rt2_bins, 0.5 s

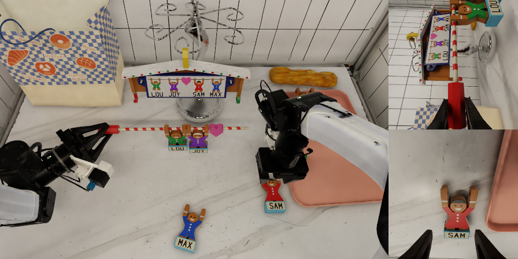R 290 -200 64, -11 2 -99, 0 -100 -2, 55. L 374 207 154, 67 -74 0, -4 -4 -100, 20. Camera 4 5 714, 56 -1 -83, -1 -100 1

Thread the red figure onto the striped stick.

0 128 128 128 128 128 128 102 128 128 128 128 128 128 255
